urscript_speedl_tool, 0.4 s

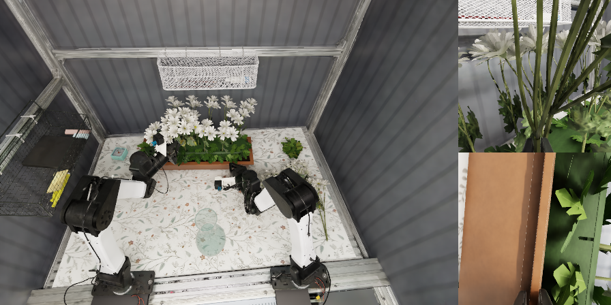R 25 797 563, -41 19 89, -11 -98 16, 8. L -189 645 582, 61 -16 77, 79 7 -61, 4. Camera 880, 1 78 63, 100 -2 0

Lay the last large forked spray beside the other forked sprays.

speedl(in_tool([0.000, 0.000, 0.000, 0.00, 0.00, 0.00]), a=5) # right
rq_move(241) # right
speedl(in_tool([0.000, 0.000, 0.000, 0.00, 0.00, 0.00]), a=5) # left
rq_move(247) # left
